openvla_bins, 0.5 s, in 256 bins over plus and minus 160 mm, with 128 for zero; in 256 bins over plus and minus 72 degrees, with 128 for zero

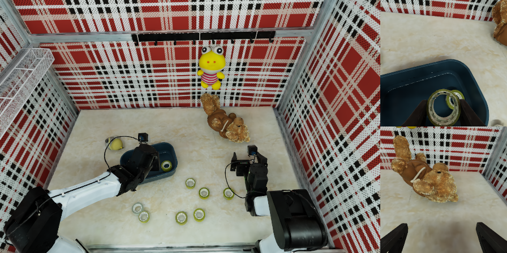R 236 120 918, 3 -60 80, 100 -2 -5, 86. L -157 118 900, 11 -23 97, 99 -5 -13, 38. Camera 904, -1 -63 -78

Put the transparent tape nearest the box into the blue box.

128 128 128 128 128 128 255 128 152 199 114 120 139 79
